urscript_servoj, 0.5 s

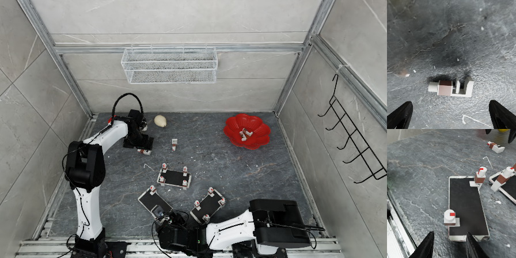R joints 90 91 34 17 34 25, 97 70 76, 56 64 -53, 75 -66 0, 39. L joints -12 123 98 -54 1 -3, 453 207 56, 19 -6 -98, -16 -99 3, 92. Camera -122 -57 879, 65 0 -76, -1 -100 0
servoj([1.5698, 1.5827, 0.5903, 0.2990, 0.5900, 0.4310]) # right
rq_move(147) # right
servoj([-0.2109, 2.1393, 1.7149, -0.9486, 0.0226, -0.0503]) # left
rq_move(2) # left

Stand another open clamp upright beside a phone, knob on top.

rq_move(146) # right
servoj([-0.1336, 2.3860, 2.1298, -1.3703, 0.2167, -1.0590]) # left
rq_move(134) # left
